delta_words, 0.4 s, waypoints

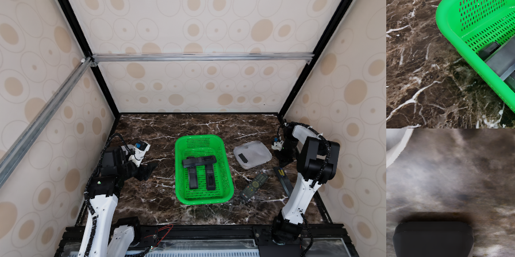R 482 835 454, 4 97 -23, 98 0 18, 6. L -185 658 374, 45 57 68, 83 0 -55, 72. Camera 881, 1 76 65, 100 -1 0

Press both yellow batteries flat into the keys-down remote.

R left 2 down 20 near 17 tipnear 6 cw 1 tipleft 1 close 1 L right 0 open 1
